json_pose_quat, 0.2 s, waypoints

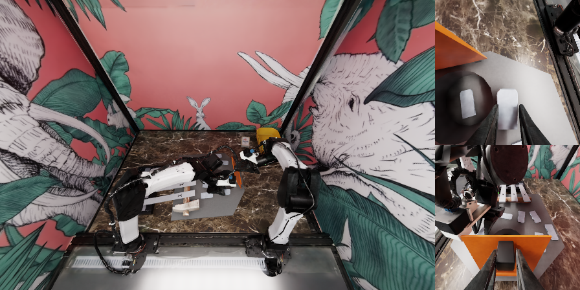R 317 -171 186, -10 89 -45, 99 12 0, 24. L 228 -96 95, -17 -57 -80, -98 15 10, 29. Camera -43 -67 796, 64 1 -77, 3 -100 1
{"right": {"position": [0.317, -0.171, 0.186], "rotation": [0.391, -0.567, -0.636, -0.348], "gripper": 0.024}, "left": {"position": [0.228, -0.096, 0.095], "rotation": [0.266, 0.632, -0.709, 0.167], "gripper": 0.029}}

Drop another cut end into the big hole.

{"right": {"position": [0.315, -0.170, 0.185], "rotation": [0.394, -0.566, -0.638, -0.344], "gripper": 0.010}, "left": {"position": [0.262, -0.098, 0.101], "rotation": [0.265, 0.653, -0.677, 0.211], "gripper": 0.000}}
